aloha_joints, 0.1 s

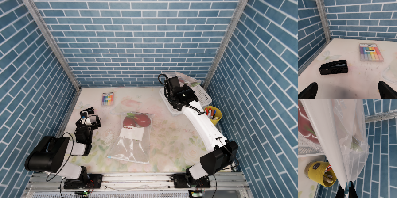R joints 23 87 94 -58 56 -34, 379 -294 337, 65 -61 -44, 19 -44 88, 7. L joints -3 88 11 67 -16 0, 358 333 115, 96 23 -17, 23 -97 -5, 94. Camera -126 -62 889, 64 0 -77, -1 -100 0
[-0.057, 1.533, 0.190, 1.167, -0.284, 0.002, 1.00, 0.399, 1.523, 1.647, -1.007, 0.972, -0.589, 0.07]

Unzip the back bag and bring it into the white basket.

[-0.057, 1.533, 0.190, 1.167, -0.284, 0.002, 1.00, 0.396, 1.502, 1.578, -0.953, 0.967, -0.592, 0.00]
